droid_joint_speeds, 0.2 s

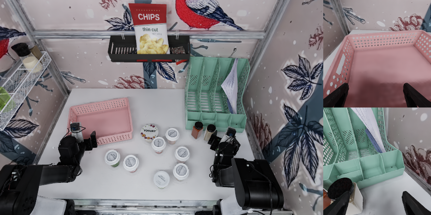R joints -3 88 11 64 19 8, 347 -370 112, 91 -35 -23, -37 -93 -7, 80. L joints 0 82 14 47 -7 -1, 358 318 102, 93 11 -36, 10 -99 -4, 85. Camera -110 -65 877, 64 0 -77, 1 -100 0

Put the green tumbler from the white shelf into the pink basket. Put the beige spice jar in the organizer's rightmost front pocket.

[-0.32, -0.42, 0.05, -0.73, -0.94, -0.34, 0.15, 0.16, -1.16, 0.47, -1.72, -0.03, -0.07, 0.00]
